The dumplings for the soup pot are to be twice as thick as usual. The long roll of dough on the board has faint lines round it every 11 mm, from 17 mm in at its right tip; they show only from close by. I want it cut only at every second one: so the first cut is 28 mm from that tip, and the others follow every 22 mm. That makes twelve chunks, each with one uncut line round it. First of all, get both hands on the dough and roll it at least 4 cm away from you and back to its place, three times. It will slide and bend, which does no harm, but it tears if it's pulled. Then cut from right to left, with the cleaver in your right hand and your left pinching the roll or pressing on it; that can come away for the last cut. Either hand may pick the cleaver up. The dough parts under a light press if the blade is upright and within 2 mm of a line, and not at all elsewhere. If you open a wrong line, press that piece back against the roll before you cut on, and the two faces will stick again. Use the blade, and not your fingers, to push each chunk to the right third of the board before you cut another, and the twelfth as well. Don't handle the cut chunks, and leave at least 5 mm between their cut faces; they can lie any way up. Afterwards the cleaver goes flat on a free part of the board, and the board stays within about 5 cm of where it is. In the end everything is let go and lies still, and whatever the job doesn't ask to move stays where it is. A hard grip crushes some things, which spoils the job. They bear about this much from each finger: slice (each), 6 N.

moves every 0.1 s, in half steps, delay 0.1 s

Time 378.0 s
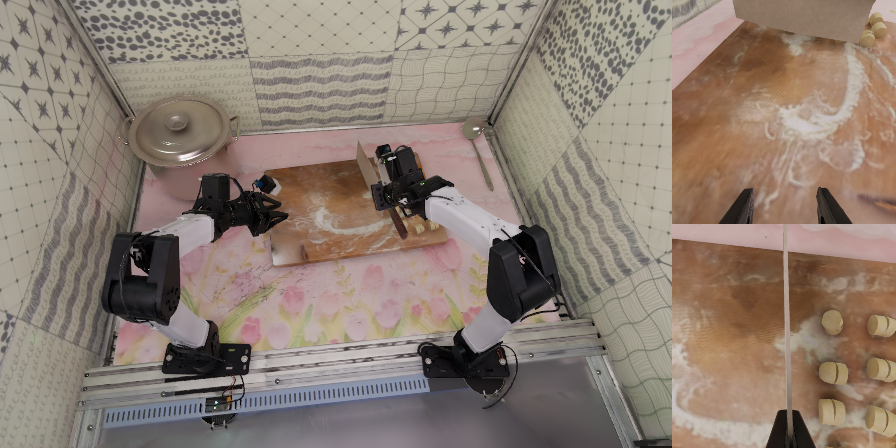C559 R531697396477577560594502534003 L472708385577548542551491415039

R431516488472484533498
R425534485467478536498
R419538484465472540498
R415530486466470544498
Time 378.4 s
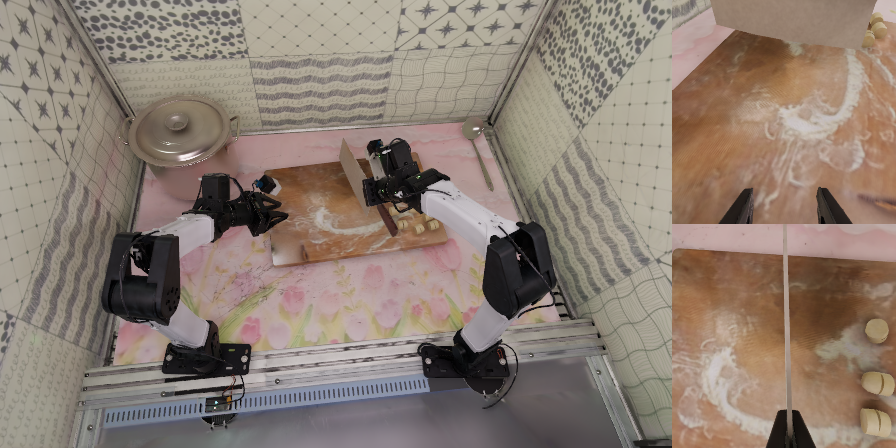C559 R523699394461578549589519540003 L472708385577548542551491415039

R414520492468472546498
R414514494470472549498
R412510495472470551498
R410508493472470551498
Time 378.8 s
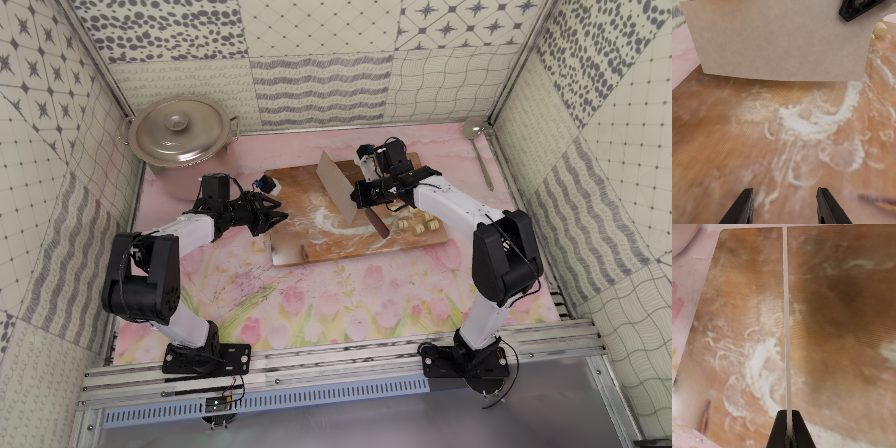C559 R513703393442575533579541545003 L472708385577548542551491415039

R410506491471468553498
R413504489471468553498
R433498490477474541498
R441500491479476540498
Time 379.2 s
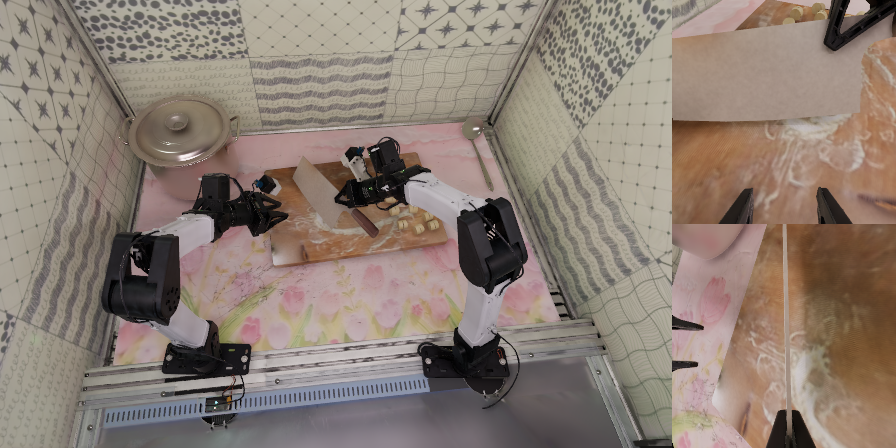C559 R504706392426565518564560547003 L472708385577548542551491415039

R447502491479478538498
R450504494482480534498
R461512493480484530498
R470512494483486526498
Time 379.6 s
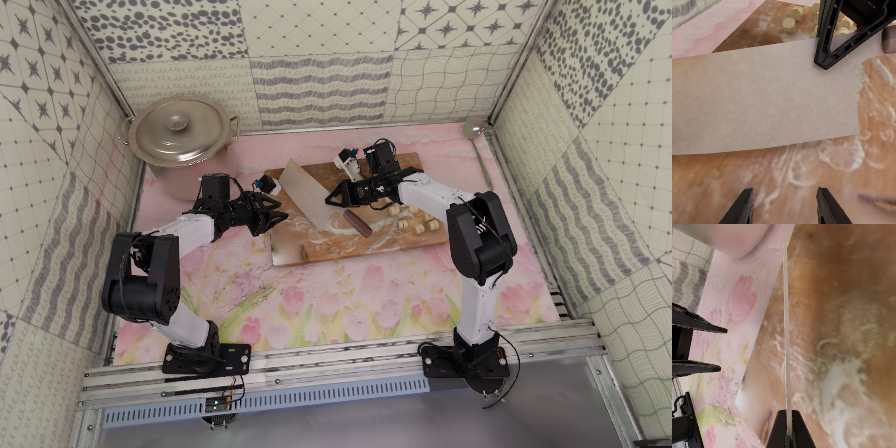C559 R499707392419557510555570547003 L472708385577548542551491415039

R474512495485486524498
R479516493485488520498
R483524492484488518498
R487526490484490516498
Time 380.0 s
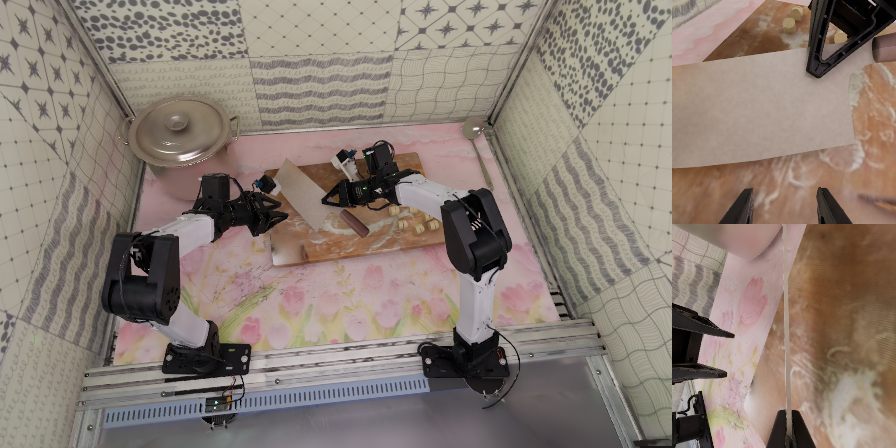C559 R497708393415552508549574546003 L472708385577548542551491415039

R489528489484490514498
R492524487485490510498
R492524483485490510498
R494524481485490508498
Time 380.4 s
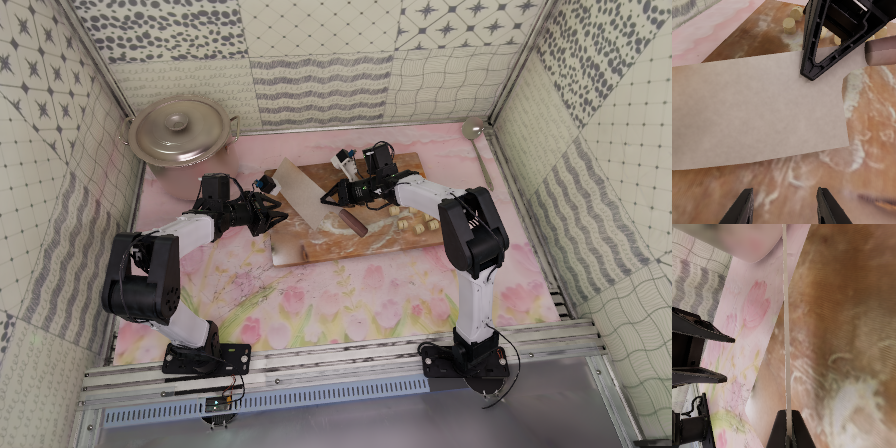C559 R497708394414550507547575546003 L472708385577548542551491415039

R494524481485490508498
R494526481485490508498
R494526481485490506498
R496522483485492506498
